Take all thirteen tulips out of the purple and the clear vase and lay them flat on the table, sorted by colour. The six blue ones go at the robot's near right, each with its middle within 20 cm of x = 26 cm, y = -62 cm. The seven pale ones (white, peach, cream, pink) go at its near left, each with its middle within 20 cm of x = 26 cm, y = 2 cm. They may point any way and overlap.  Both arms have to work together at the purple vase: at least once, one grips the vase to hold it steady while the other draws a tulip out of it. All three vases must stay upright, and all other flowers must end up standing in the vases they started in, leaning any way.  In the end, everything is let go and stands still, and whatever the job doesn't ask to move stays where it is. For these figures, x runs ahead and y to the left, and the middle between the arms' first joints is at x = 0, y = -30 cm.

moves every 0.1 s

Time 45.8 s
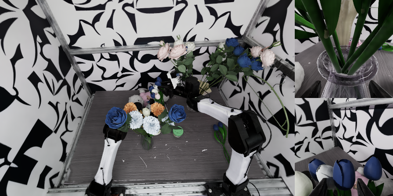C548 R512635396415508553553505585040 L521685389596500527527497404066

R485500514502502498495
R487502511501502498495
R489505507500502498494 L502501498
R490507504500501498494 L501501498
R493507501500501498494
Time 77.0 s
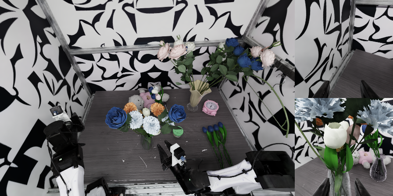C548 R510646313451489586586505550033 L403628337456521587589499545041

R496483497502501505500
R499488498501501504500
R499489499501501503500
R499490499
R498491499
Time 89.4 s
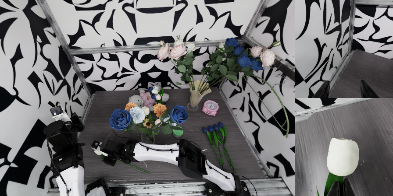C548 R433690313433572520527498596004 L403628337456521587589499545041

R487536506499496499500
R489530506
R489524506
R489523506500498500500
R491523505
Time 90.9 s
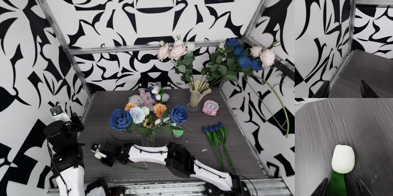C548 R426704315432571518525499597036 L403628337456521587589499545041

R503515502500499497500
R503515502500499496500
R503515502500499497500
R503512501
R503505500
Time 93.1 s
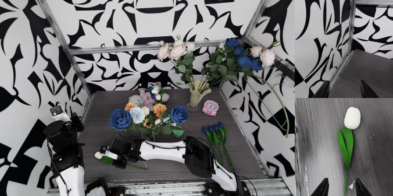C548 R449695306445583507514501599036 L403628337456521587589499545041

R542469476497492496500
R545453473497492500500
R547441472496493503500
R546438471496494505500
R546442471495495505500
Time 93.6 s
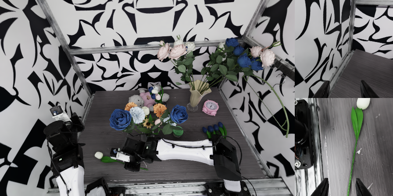C548 R468680297447585499507506600036 L403628337456521587589499545041

R549450470494495503500
R551454470493496502500
R552455469493496501500
R552455469493496501500
R553456468493496501500
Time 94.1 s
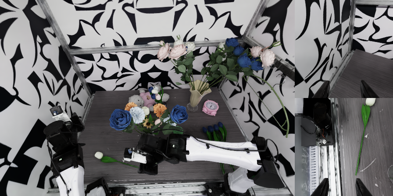C548 R484664290444583492503512599036 L403628337456521587589499545041

R554458466492496500500
R555460465491495499500
R549466469492496498500
R544473473492497497500
R534479478494498497500
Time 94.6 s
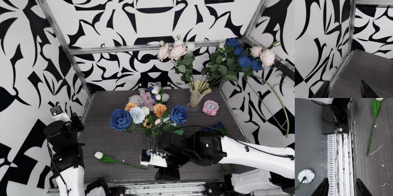C548 R502649280444581484498518598036 L403628337456521587589499545041

R526481482495498499500
R517483486496498500500
R511486490497499502500
R506487492498499502500
R504488494499500503500
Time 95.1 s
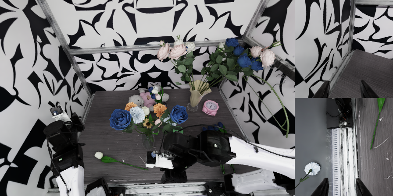C548 R508648277447582480498522598036 L403628337456521587589499545041

R504488494499500503500
R503488494499500503500
R502489495499500503500
R501492497
R500497499
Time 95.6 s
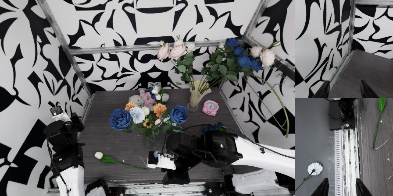C548 R509645276445581480497523597036 L403628337456521587589499545041

hold
hold
hold
R505508512504504506500
R511515523507508511500
R515521533511512516500
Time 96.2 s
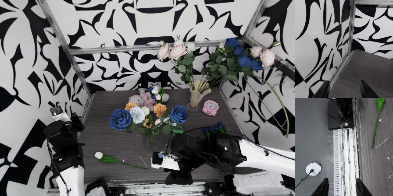C548 R511647276442579481498522597036 L403628337456521587589499545041

R512518542515514519500
R506515546518514520500
R504514548520514519500
R503512549521513518500
R504511550521513518500
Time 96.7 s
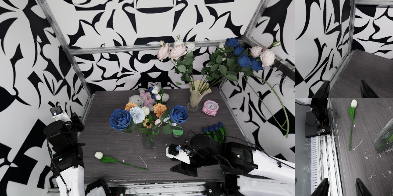C548 R519657292425566506514507599036 L403628337456521587589499545041

R506508551521511517505
R507507550520510517506
R507504549519507517505
R506503547517504517500
R506500545514500518500
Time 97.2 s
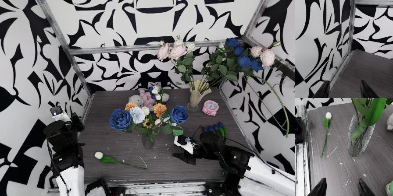C548 R525664311418550528530496595042 L403628337456521587589499545041

R505497543512496520500
R504493541511493520500
R502490539511491520500
R499483538513490518506
R498478537515491517506
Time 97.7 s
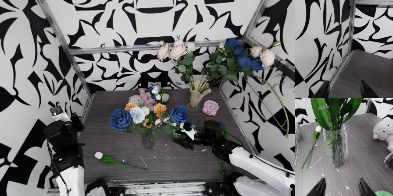C548 R528666330410532529531499595046 L403628337456521587589499545041

R497472537517493515505
R496466539518496514500
R494455548522499513500
R493451556523503512500
R492447561524506509500
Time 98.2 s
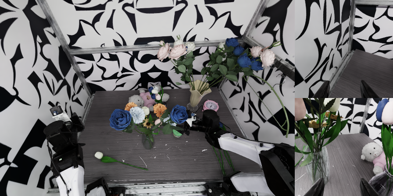C548 R524654347405513530528487595049 L403628337456521587589499545041

R491446561524509507500
R493453553521511505500
R495463547518512502500
R498477536513511500500
R498484531510510499500
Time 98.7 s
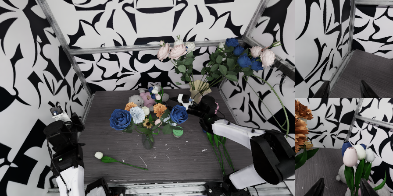C548 R521636364408498539537467587049 L403628337456521587589499545041

R500494521506508499500
R501502515503506499500
R502508511501505499500
R502509510500505499500
R502508509500505499500
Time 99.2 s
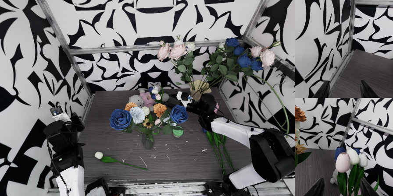C548 R520634367409497541539464585049 L403628337456521587589499545041

R502507509501504499500
R502507507501503499500
R501504505
R501500502
hold
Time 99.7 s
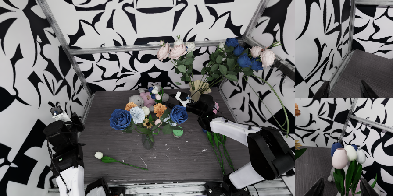C548 R520636369410498544542463583049 L403628337456521587589499545041

hold
hold
hold
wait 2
R486502504501500499500
R472503510
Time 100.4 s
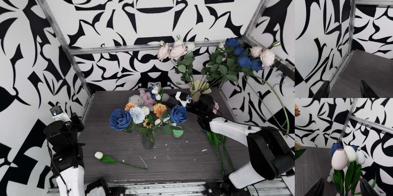C548 R520636369410497544542462583049 L403628337456521587589499545041

R471503511502500499500
R472500514502501499495
R476497516502502500495
R480494516502502500495
R483498512500502500495
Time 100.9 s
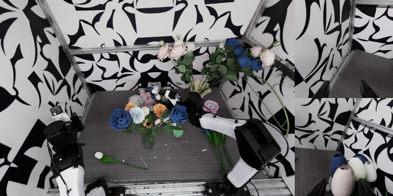C548 R508636374410497543540460582043 L403628337456521587589499545041

R491501508499501500495
R495501506499501499495
R497502504499501499495
R497501503499501499495
R497501502499500500495
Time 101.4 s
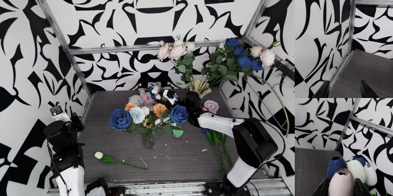C548 R506636375410497544541459581034 L403628337456521587589499545041

R497501502499500500495
R498501502499500500495
R499502501499500500495
R499501500499500500495
R500501500499500500495
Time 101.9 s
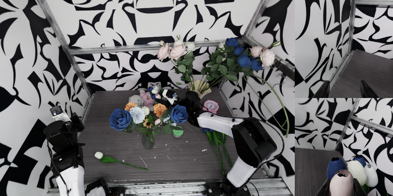C548 R506636375410497544541459582026 L403628337456521587589499545041

R500501500499500500495
R500500501499500500495
R500500500499500500495
R500500500499500500495
R500500500500500500508
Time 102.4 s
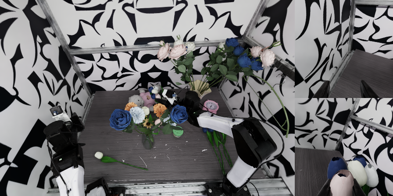C548 R506637375410498544541460582023 L403628337456521587589499545041

R506493495501498504500
R512486490503497508500
R514469485503496510500
R513453480503496510500
R515432477502495510500
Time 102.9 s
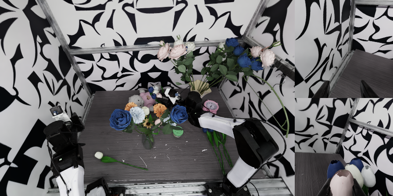C548 R507634374410494543543464583023 L403628337456521587589499545041

R518417473502495510500
R522412476501495510500
R525416478500495509500
R524433481497495507500
R522446484496495505500
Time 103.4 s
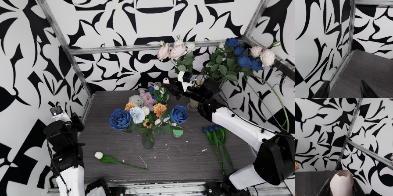C548 R514600367410480538543467584023 L403628337456521587589499545041

R517460486496496504500
R514467487497496503500
R510479488498497502500
R508486490
R507490491
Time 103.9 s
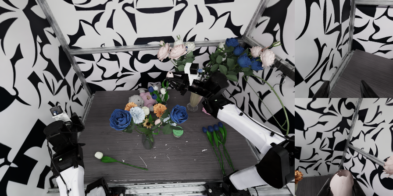C548 R517592366409479536541473587023 L403628337456521587589499545041

R507490491
R507489491
R507488491
R506489492
R503493494
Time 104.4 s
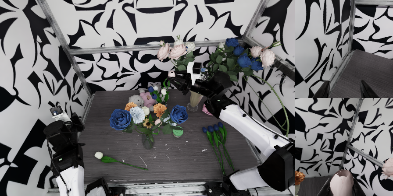C548 R519590364409478535541472587023 L403628337456521587589499545041

R501498498
R500502501
R500502502
R500502502
R500502502
R500502502
R500502502
R499502502
R499502501
R499502501
R507510492495504498500
R515519484490509496500
R521526474489512494500
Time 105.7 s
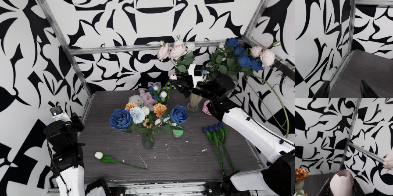C548 R521593361410482539543476587023 L403628337456521587589499545041

R524524468492513493500
R522526469494513492500
R519532472494512491500
R517538474495511490500
R515538473496510489500
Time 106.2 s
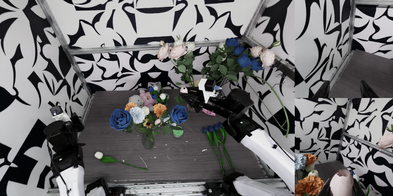C548 R530599348415489551552476582023 L403628337456521587589499545041

R514537470498509488500
R514535468500508487500
R513535468501507487500
R510536467500506486500
R506538467498506484500
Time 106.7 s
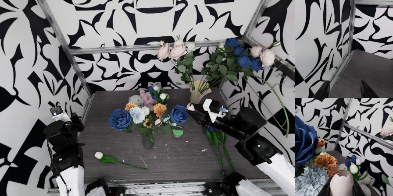C548 R536609332418499558555467577023 L403628337456521587589499545041

R504538468498506484500
R499539470495507482500
R495540472493508481500
R492539474492509480500
R489532480491511480500
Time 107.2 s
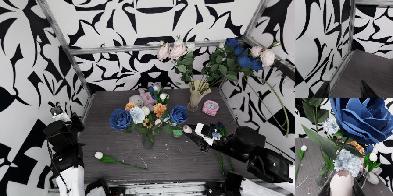C548 R531621313418518554545461581023 L403628337456521587589499545041

R487521485492513482500
R483516489491515483500
R479517492490515485500
R477515494490515486500
R475511495490513488500
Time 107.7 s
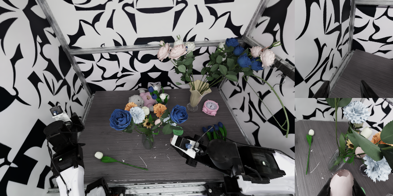C548 R519627305427541555540460582023 L403628337456521587589499545041

R472510497491511490500
R470510497492509492500
R469511497493508493500
R465512499495507493500
R464512501496506493500
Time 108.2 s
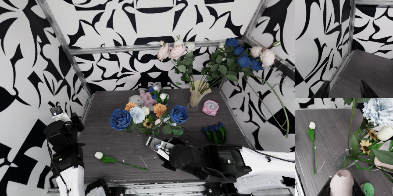C548 R502634304441557557543463582023 L403628337456521587589499545041

R464512503497505493500
R464512505498504494500
R464512507499503494500
R465513508500503495500
R464514510501502495500
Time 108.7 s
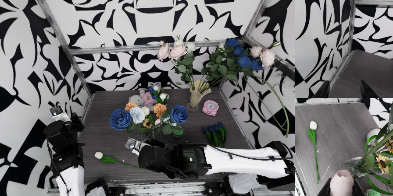C548 R486640305447564556542462582023 L403628337456521587589499545041

R464515513501502495500
R464515516502503495500
R464516517502502495500
R465517516503501495500
R466518516503500495500
